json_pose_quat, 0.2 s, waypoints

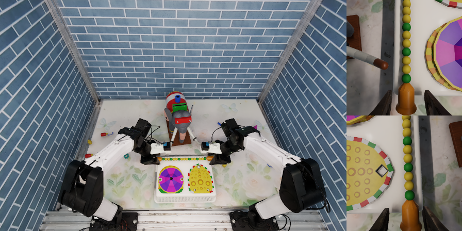R 250 -137 107, -2 50 -86, 100 0 -3, 45. L 250 124 108, 0 -50 -86, -100 -2 1, 46. Camera -123 63 882, 64 -2 -77, -1 -100 1
{"right": {"position": [0.250, -0.137, 0.107], "rotation": [0.194, -0.686, -0.679, -0.173], "gripper": 0.045}, "left": {"position": [0.250, 0.124, 0.108], "rotation": [0.186, 0.689, -0.676, 0.183], "gripper": 0.046}}

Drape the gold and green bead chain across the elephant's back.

{"right": {"position": [0.255, -0.135, 0.102], "rotation": [0.181, -0.686, -0.682, -0.179]}, "left": {"position": [0.253, 0.122, 0.102], "rotation": [0.177, 0.693, -0.676, 0.180], "gripper": 0.045}}
